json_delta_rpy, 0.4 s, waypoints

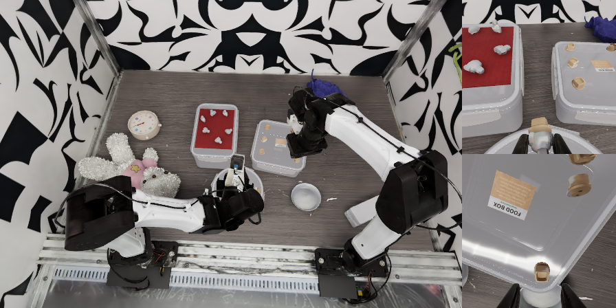R 297 -154 121, 7 4 -100, 30 -96 -2, 32. L 234 29 113, 91 -13 -39, -13 -99 1, 20. Camera -99 29 843, 47 3 -88, 5 -100 -1

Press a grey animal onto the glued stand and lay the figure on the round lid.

{"right": {"position": {"x": -3.2, "y": -1.2, "z": -2.7}, "rotation": {"roll": -0.6, "pitch": 0.7, "yaw": -0.5}, "grip": 0.36}, "left": {"position": {"x": -1.0, "y": -4.9, "z": -2.9}, "rotation": {"roll": 0.4, "pitch": -0.6, "yaw": 0.5}, "grip": 0.00}}
